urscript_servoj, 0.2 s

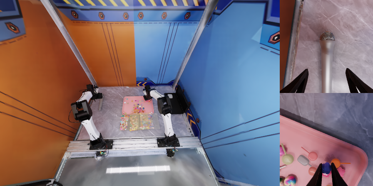R joints 18 132 104 -42 -3 -5, 495 -142 33, 31 14 -94, 38 -93 -1, 17. L joints 17 120 96 -38 6 9, 491 443 102, 47 6 -88, 13 -99 1, 72. Camera -130 -42 892, 65 -2 -76, -3 -100 0
servoj([0.3063, 2.3050, 1.8134, -0.7255, -0.0452, -0.0822]) # right
rq_move(207) # right
servoj([0.3025, 2.0890, 1.6690, -0.6550, 0.1008, 0.1511]) # left
rq_move(52) # left

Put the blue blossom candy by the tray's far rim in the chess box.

servoj([0.2244, 2.1823, 1.7670, -0.6816, -0.0749, -0.1409]) # right
rq_move(225) # right
rq_move(54) # left
